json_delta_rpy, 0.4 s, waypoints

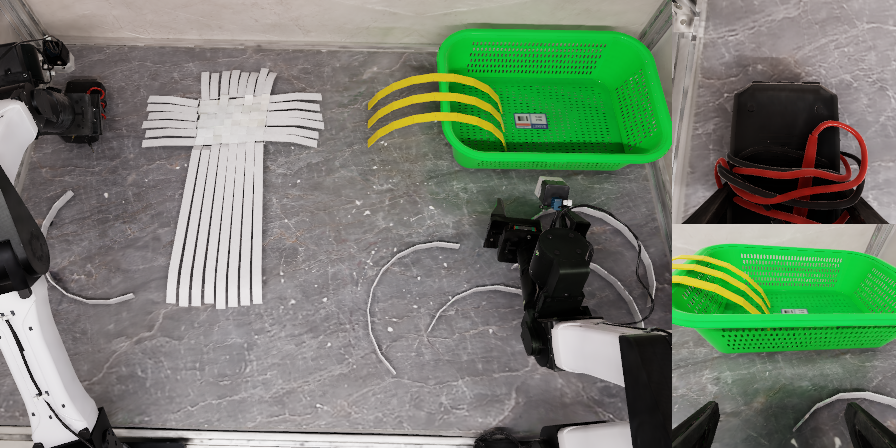R 370 -313 82, 92 -14 -36, -13 -99 7, 88. L 579 450 30, 53 3 -85, 3 -100 -2, 67. Camera 4 -2 859, 40 -1 -92, 0 -100 1

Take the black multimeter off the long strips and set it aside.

{"left": {"position": {"x": 11.5, "y": -5.8, "z": -0.4}, "rotation": {"roll": -0.5, "pitch": -3.0, "yaw": -2.8}, "grip": 0.29}}
